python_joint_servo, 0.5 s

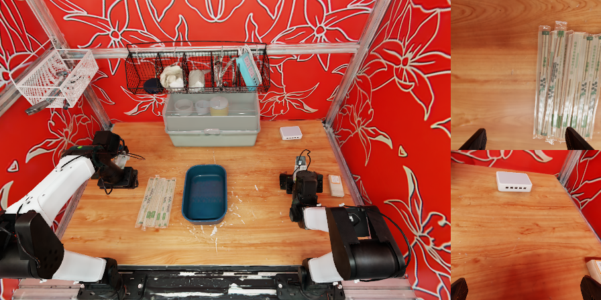R joints 3 83 19 38 17 -6, 364 -337 86, 88 -25 -41, -17 -96 22, 97. L joints 0 83 66 -60 -1 -1, 295 306 131, 23 1 -97, 1 -100 -1, 72. Camera -119 -67 805, 65 2 -76, 1 -100 -2
right.servo_j([0.057, 1.449, 0.332, 0.672, 0.292, -0.107])
right.gripper.move(0.097)
left.servo_j([-0.004, 1.441, 1.160, -1.045, -0.013, -0.009])
left.gripper.move(0.072)

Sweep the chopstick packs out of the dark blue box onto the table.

left.servo_j([-0.002, 1.427, 1.183, -1.071, -0.006, -0.011])
